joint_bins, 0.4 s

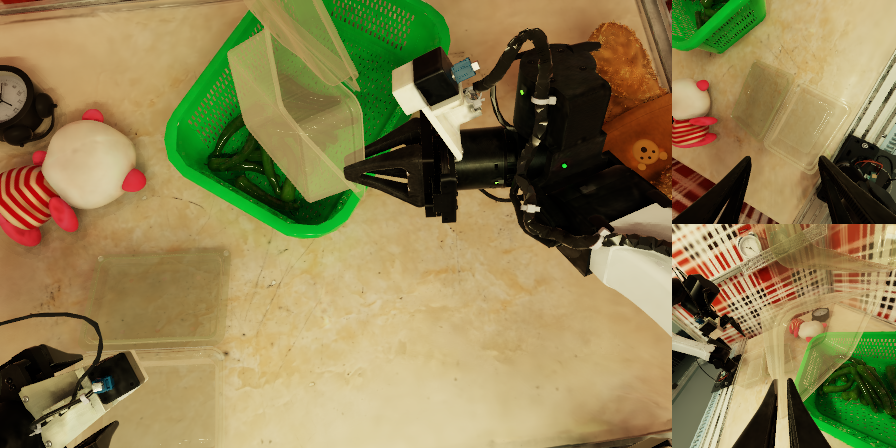R joints 17 93 63 6 -65 -1, 349 -40 247, 11 98 -17, 92 -16 -37, 12. L joints -8 52 58 -77 12 58, 168 248 185, 29 -25 -92, -90 -40 -18, 72. Camera 152 4 749, 27 -3 -96, -12 -99 0

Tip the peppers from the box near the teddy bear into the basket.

136 91 126 58 171 64 22 128 128 128 128 128 128 193
